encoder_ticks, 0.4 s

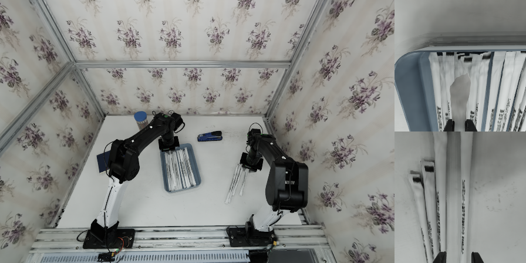R joints -6 98 68 -62 0 19, 287 -324 67, -1 2 -100, -39 -92 -1, 19. L joints -30 135 124 -80 1 -42, 393 77 71, -1 1 -100, 21 -98 -1, 7. Camera -128 -52 861, 64 -2 -76, -2 -100 1
1982,3159,2817,1342,2051,2259,19,1703,3587,3458,1143,2055,1569,7

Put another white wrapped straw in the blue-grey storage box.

1980,3156,2803,1351,2063,2258,20,1703,3587,3458,1143,2055,1569,7
